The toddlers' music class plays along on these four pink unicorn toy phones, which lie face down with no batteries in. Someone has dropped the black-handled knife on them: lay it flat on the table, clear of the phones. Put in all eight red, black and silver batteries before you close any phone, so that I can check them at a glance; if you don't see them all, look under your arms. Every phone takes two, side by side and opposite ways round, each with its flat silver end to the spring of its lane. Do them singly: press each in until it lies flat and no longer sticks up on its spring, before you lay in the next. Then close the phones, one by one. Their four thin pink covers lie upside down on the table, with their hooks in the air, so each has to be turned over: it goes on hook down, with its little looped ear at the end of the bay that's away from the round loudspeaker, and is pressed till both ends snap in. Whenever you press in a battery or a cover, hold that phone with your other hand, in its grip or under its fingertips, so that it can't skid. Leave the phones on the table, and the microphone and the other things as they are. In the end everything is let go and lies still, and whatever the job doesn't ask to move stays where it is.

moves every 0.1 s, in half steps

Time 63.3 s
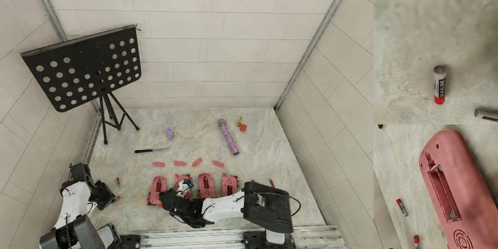C551 R480709326441560555545580461000 L428711321520596521427500569028

R503504501
R504506499
R503506498
R503530498 L498518501
R504552499 L497538502
R506552501 L497550502
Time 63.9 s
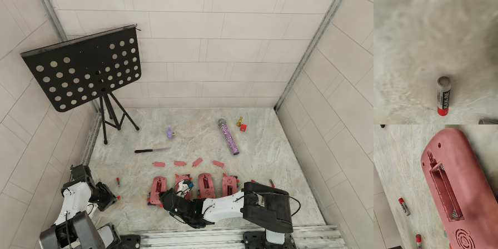C551 R480710326440559555544581461000 L428715320521596519427502568028

R506550498498498494500 L493550507
R506536498 L489536515506500505500
R502524499 L487526516508500504500
R504532499 L489516515508500504500
R504540499 L491512511505500504500
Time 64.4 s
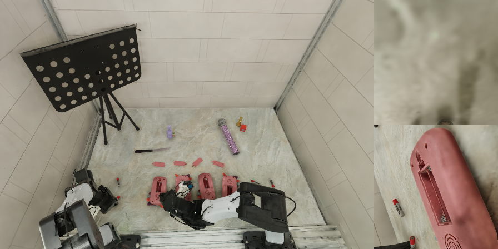C551 R480712326440559554544581461000 L427722320521596520426502567028

R506544498 L496508508
R506542498 L496508505
R509540499 L499508503
R512538496 L499508503
R511532498 L499508503
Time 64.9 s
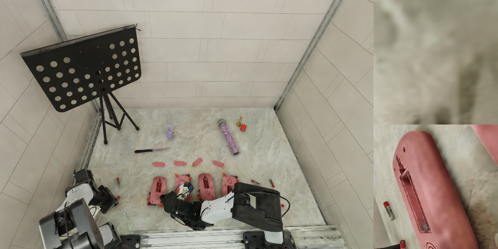C551 R481717325441560554545580461000 L427723320521596520426502567028

R509526499 L499508503
R504520499 L499508503
R504520499 L497508502
R506522498 L497508502501502502473
R507522500 L499508503501502502473
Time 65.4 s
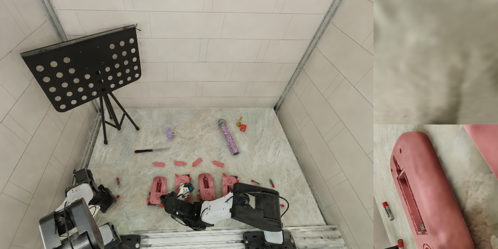C551 R481717325440559554544581461000 L426723321520596522426499567010

R507520500 L503506498500504500490
R507518500 L507508493497502499492
R509516499 L506508491497502499492
R509516499498500494500 L506508491497502499492
R509516499498500494500 L506474491
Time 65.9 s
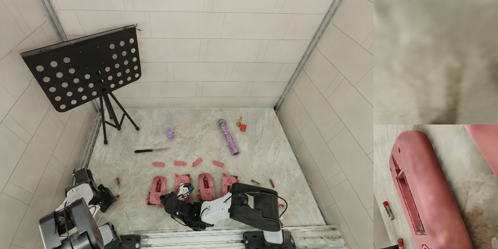C551 R480717325440558554544581461000 L426723322519595523426499567009

R509516499498500494500 L509442492497506499492
R509516499498500494500 L516426499498520504492
R511516498498500494500 L521420510500536507492
R511516498497500492500 L538442505498558511492
R511516498497500492500 L546460500496574512492
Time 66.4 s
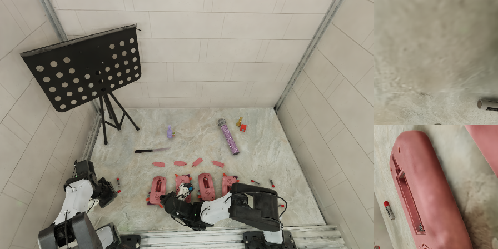C551 R480717326439558554543581462000 L431712324521596520440496580009

R511516498497500492500 L553474502498590518492
R509512499498500494500 L553480510503602522492
R508512497 L553486517506608523492
R506512498 L550488519507610524492
R506512498 L549488525510610525492
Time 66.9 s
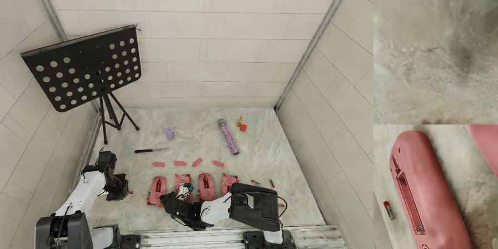C551 R480717326439558554543581462000 L444709326521597508502492600009

R507512500 L550486526511610524492
R506512498 L548486528513606523492
R506512498 L548488530513606523492
R506512498 L548488530515604521492
R506512498 L549488532515602521492
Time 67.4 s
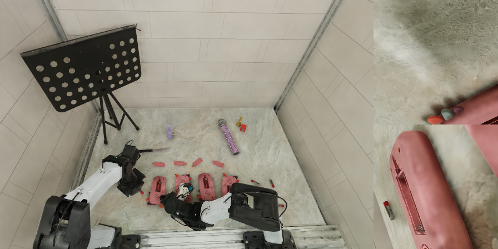C551 R480717326439558554543581462000 L456709329514599502565490576009

R506512498 L550486534515600521492
R506512498 L552486537514600520492
R506512498 L553486539514596520492
R506512498 L554486536514592520492
R506512498 L553490534512580518492
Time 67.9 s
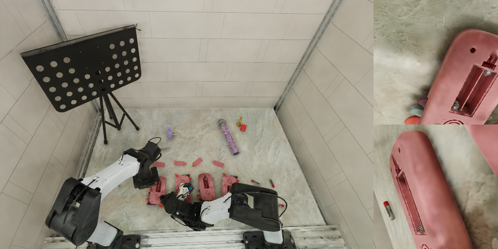C551 R480717326439558554543581462000 L468708334506600502597494525009

R506512498 L552494532510568515492
R506512498 L543500531509550513492
R506512498 L538504530508538509492
R506512498 L526508523509524506492
R506512498 L518512522508514504492
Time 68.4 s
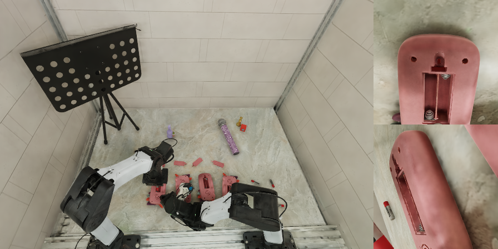C551 R480717326439558554543581462000 L475710337501600501600499499009

R506512498 L512506521509508503492
R506512498 L508502519508506502492
R506512498 L507496517508506502492
R506512498 L505496514508506502492
R506512498 L505496514507506503492
